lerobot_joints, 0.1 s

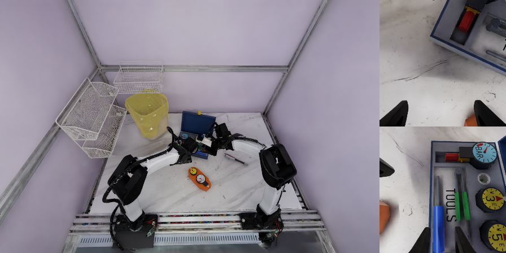R joints 25 107 69 -21 -29 -42, 369 -40 84, 22 62 -75, 96 -28 5, 28. L joints -42 99 67 -43 -22 -49, 310 104 79, 42 11 -90, 17 -99 -4, 73. Camera -128 64 901, 64 -2 -77, -2 -100 2
{"right_j1.pos": 24.5, "right_j2.pos": 107.0, "right_j3.pos": 69.2, "right_j4.pos": -20.9, "right_j5.pos": -28.9, "right_j6.pos": -41.9, "right_grip.pos": 30, "left_j1.pos": -42.4, "left_j2.pos": 99.4, "left_j3.pos": 67.3, "left_j4.pos": -43.3, "left_j5.pos": -22.0, "left_j6.pos": -49.1, "left_grip.pos": 78}

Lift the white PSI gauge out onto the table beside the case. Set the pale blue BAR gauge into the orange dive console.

{"right_j1.pos": 23.0, "right_j2.pos": 95.8, "right_j3.pos": 61.4, "right_j4.pos": -24.6, "right_j5.pos": -30.1, "right_j6.pos": -42.6, "right_grip.pos": 29, "left_j1.pos": -36.7, "left_j2.pos": 97.1, "left_j3.pos": 66.9, "left_j4.pos": -33.3, "left_j5.pos": -13.8, "left_j6.pos": -31.4, "left_grip.pos": 76}
